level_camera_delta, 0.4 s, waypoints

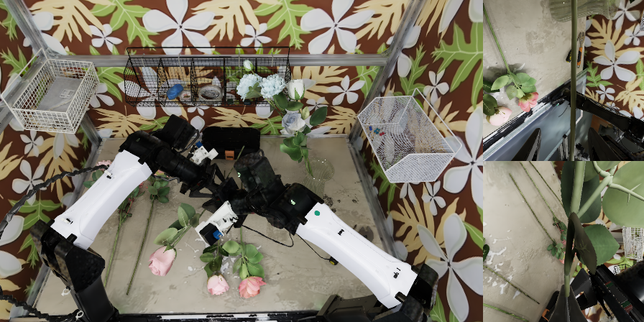R -82 586 325, -80 55 22, -44 -80 42, 0. L -54 604 379, 75 66 -10, 66 -75 -4, 46. Camera 899, 0 78 62, 100 0 0

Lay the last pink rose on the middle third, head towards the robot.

R500500500500501501499 L506498501502502500454
